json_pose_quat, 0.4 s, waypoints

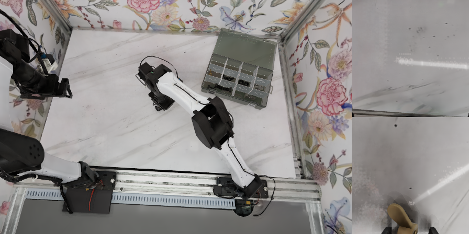R 337 34 18, -2 -2 -100, -62 -78 2, 33. L 280 403 198, -1 0 -100, 10 -100 0, 95. Camera 30 -35 792, 31 1 -95, 5 -100 0
{"right": {"position": [0.337, 0.034, 0.018], "rotation": [0.010, 0.944, -0.331, -0.006], "gripper": 0.033}, "left": {"position": [0.280, 0.403, 0.198], "rotation": [0.001, 0.999, 0.049, -0.006], "gripper": 0.095}}

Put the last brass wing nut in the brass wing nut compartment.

{"right": {"position": [0.340, 0.034, 0.017], "rotation": [-0.005, 0.945, -0.328, -0.002], "gripper": 0.035}, "left": {"position": [0.280, 0.402, 0.198], "rotation": [0.002, 0.999, 0.048, -0.009]}}
